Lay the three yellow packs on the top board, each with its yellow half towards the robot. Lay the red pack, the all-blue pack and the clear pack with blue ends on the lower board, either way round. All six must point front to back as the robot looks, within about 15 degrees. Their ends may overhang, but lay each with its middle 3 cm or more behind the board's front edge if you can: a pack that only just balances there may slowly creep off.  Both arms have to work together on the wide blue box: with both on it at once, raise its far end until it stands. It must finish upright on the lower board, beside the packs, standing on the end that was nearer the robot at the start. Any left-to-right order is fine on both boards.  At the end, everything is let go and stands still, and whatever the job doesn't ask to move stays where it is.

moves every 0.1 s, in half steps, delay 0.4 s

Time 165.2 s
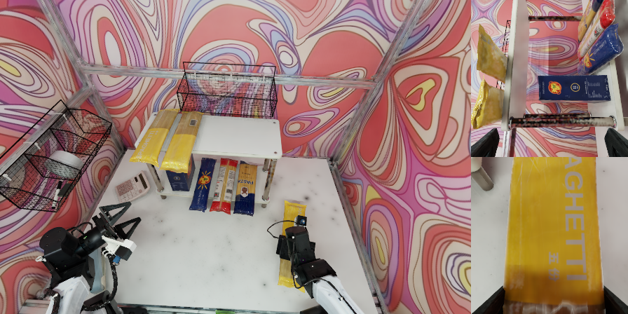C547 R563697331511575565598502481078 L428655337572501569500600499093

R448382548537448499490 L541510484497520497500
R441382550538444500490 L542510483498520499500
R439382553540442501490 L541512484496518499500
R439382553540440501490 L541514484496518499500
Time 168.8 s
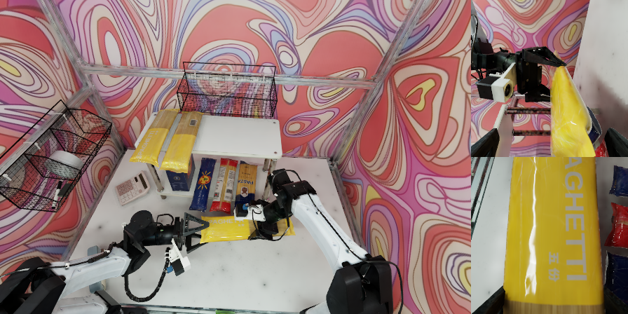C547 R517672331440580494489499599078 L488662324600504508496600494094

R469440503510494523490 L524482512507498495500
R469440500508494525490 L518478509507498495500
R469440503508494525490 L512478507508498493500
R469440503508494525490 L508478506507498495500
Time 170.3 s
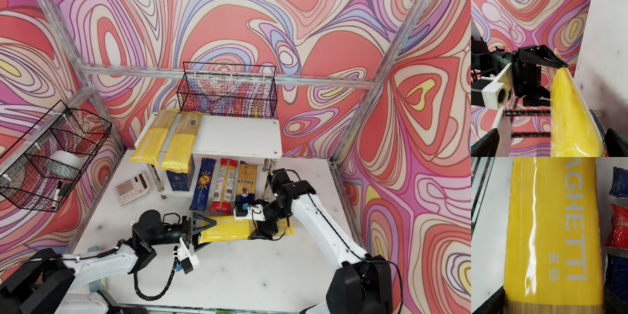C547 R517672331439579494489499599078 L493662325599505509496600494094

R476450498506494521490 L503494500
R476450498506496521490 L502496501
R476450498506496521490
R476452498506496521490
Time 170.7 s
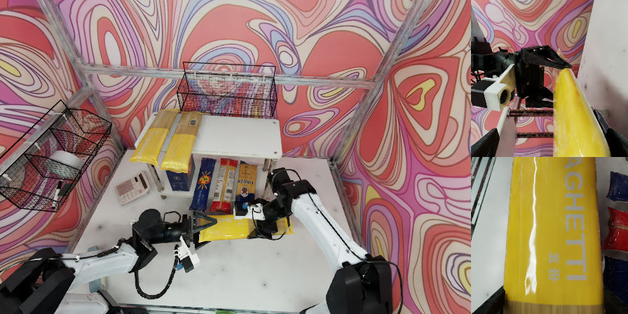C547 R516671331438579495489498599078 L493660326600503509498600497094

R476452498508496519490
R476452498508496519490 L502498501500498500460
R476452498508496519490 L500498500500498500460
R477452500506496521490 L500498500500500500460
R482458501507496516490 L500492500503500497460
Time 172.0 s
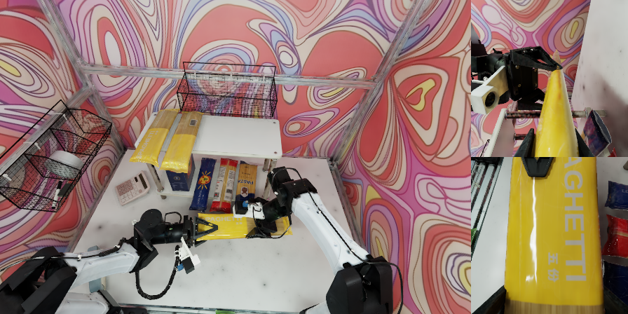C547 R515669331435576493489499599078 L494662326600504509496600497030

R486470504511496512490 L497484503
R486470504511496512490 L497484503
R486472504511496512490 L497484503
R486474504510496510490 L497486503
R486478504507496511490 L497490503
R487482507507496511490 L497492503
R487484507507496511490 L500494503494498498490
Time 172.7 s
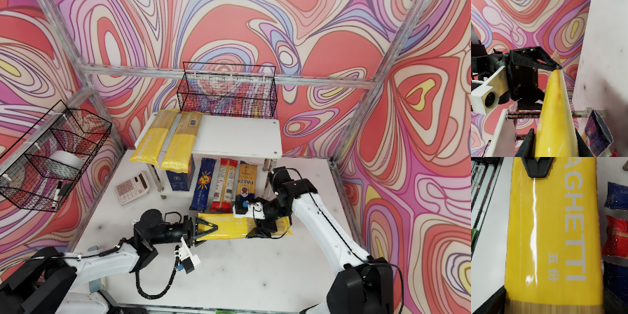C547 R515668330435576494489498599077 L494662326600504509496600498029

R487484507507496511490 L500496503494498498490
R492492504502498507518 L500496503494498498490
R497498500499500504518 L499494504494498498490
R509506492490506497516 L499494504494498498490
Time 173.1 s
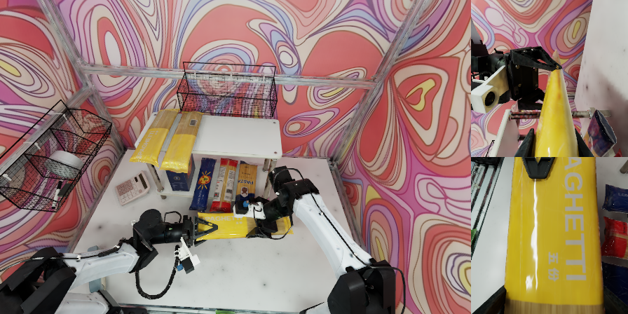C547 R515667330435576495489497599077 L494661325600503508497600499029

R535534479474514479500 L499484502509498495473
R552528477462524477500 L500470497518502491474
R560504477455534479500 L501464496524504489474
R575488481460544486500 L502462494524504489490
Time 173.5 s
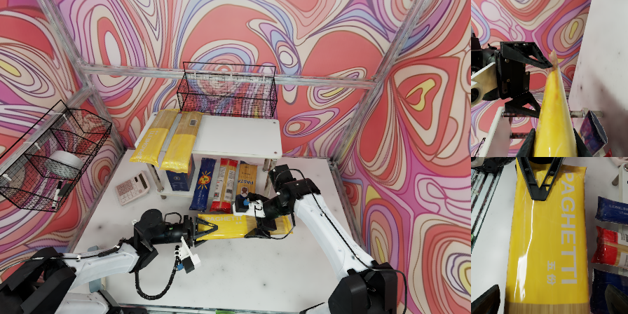C547 R513663331430572497488492599093 L493663326599506510495599491027

R580482477464550491500 L501460493527506489490
R592502472467554494500 L501460493527506489490
R599524472468556495500 L501460493527506489490
R601548474467554496500 L502458491528506487490
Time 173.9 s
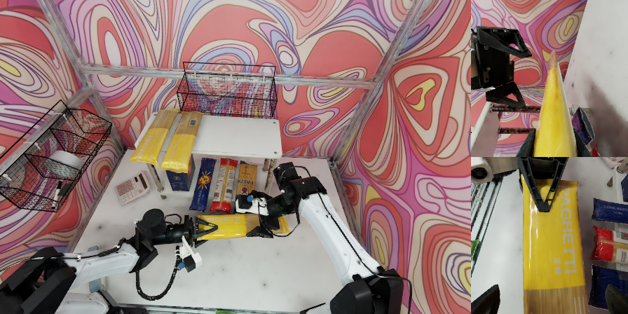C547 R516658331429571499494496600093 L493665327599509512493599485027

R593562477465550495500 L502458491528506487490
R574562482467540496500 L501458493528506487490
R562558483468534498500 L501458493528506487490
R554558484470530496500 L501458493528506487490
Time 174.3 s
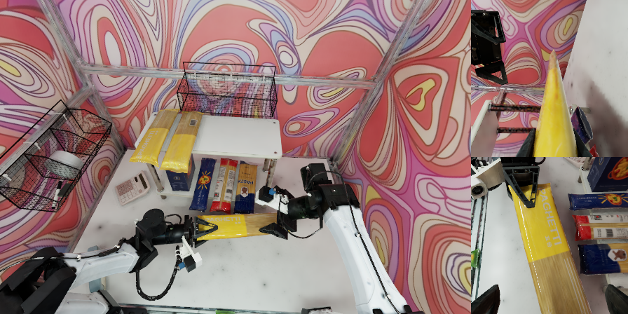C547 R528649330427566517519496598093 L493666327599509512493598484027

R550558486470528496500 L502456491528506487490
R544558487470524496500 L502458491528506487490
R540558486470522496500 L502458491528506487490
R536558488470520496500 L501458493528506487490
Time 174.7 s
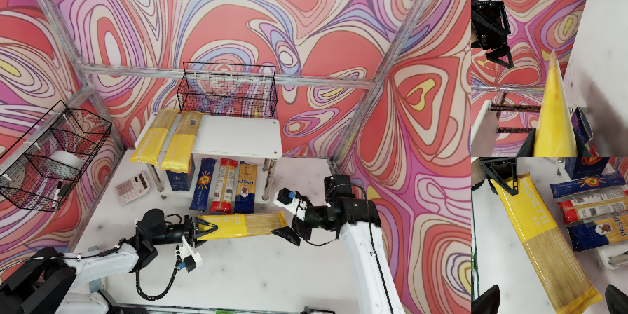C547 R539649329429564529536498593093 L493666327599509512493598484027

R533558485470518496500 L501458493528506487490
R533556488468518498500 L501458493528506487490
R534558486468520498500 L502458491528506487490
R530558485468518498500 L502458491528506487490
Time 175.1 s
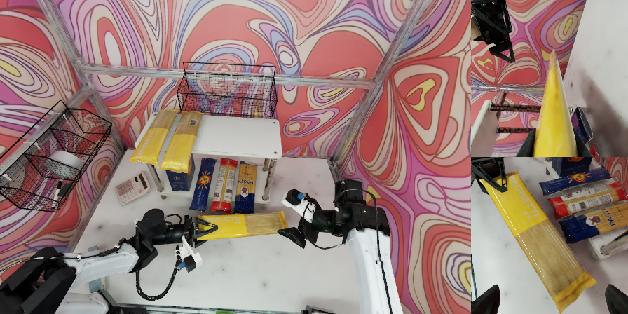C547 R544649329431563536544497590093 L493666327599509512493598484027

R523558485468514498500 L502458491526506487490
R519558487468512498500 L501460493526506487490
R517560488468510498500 L501460493526506487490
R517560488467510496500 L501460493526506487490
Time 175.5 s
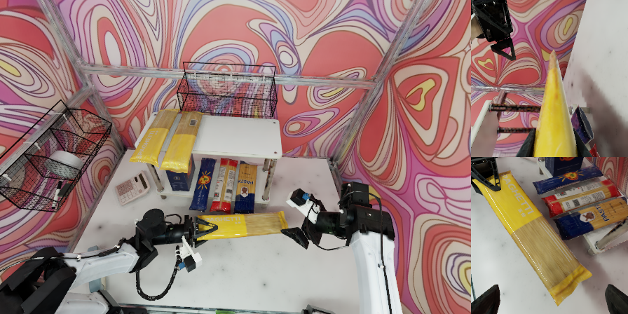C547 R546649329432562540549497587093 L493666327599509512493599485027

R517560488467510496500 L502460491526506487490
R517558488467510496500 L502460491524506489490
R517558488467510496500 L502464491522506489490
R517558488467510496500 L502466494519504489490
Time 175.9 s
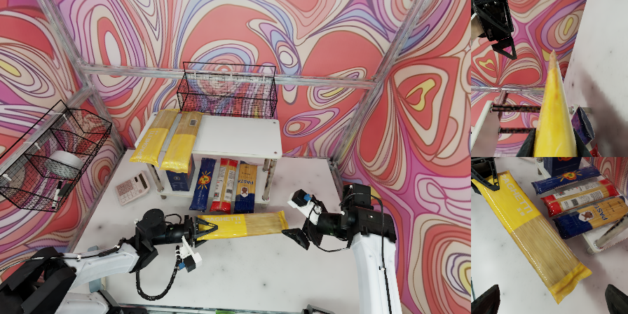C547 R547649328433562540549497587093 L493665327599509512493599486027

R517558488467510496500 L501466496519504489490
R517558488467510496500 L501466496519502489490
R517554488470510496500 L500466497519502489490
R516542490477508494500 L501468496519502489490
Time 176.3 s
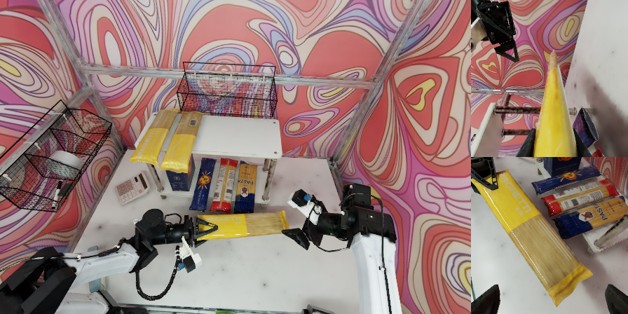C547 R547649328433562540549497587093 L493665327599508511493599488027

R512526492487506494500 L500468497519502489490
R509516495492504494500 L501468496519502489490
R509516495492504494500 L500468497518502491490
R509514495493502492500 L500470497518502491490
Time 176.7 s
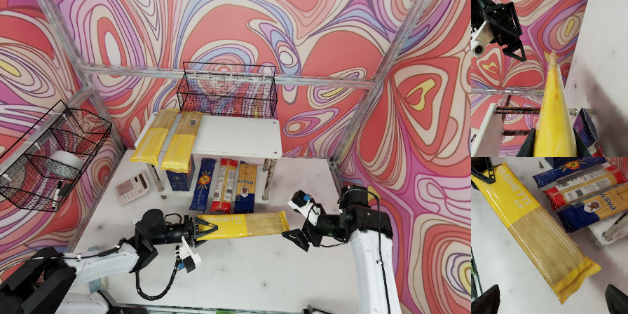C547 R548654328433564536551506586093 L493664327599508511494599488027

R509514495495502493500 L500470497518502491490
R508514496495502493500 L501470496518502491490
R508514496495502493500 L501470496518502491490
R508514496495502493500 L500470497518502491490
